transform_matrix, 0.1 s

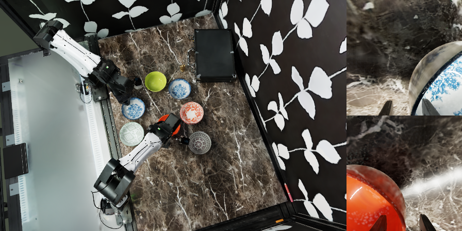R 273 -73 57, 10 19 -98, -48 -85 -21, 34. L 126 153 47, 9 -28 -96, 33 -90 30, 34. Camera 251 -294 1132, 8 27 -96, 96 -27 0
right matrix: 0.871 -0.483 0.096 0.273 -0.492 -0.850 0.188 -0.073 -0.009 -0.210 -0.978 0.057; gripper: 0.034
left matrix: 0.939 0.331 0.095 0.126 0.344 -0.896 -0.281 0.153 -0.008 0.296 -0.955 0.047; gripper: 0.034

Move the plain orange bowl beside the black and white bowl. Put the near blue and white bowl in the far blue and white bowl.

right matrix: 0.869 -0.487 0.090 0.273 -0.495 -0.849 0.183 -0.073 -0.013 -0.204 -0.979 0.053
left matrix: 0.937 0.334 0.104 0.131 0.350 -0.890 -0.291 0.150 -0.004 0.309 -0.951 0.047
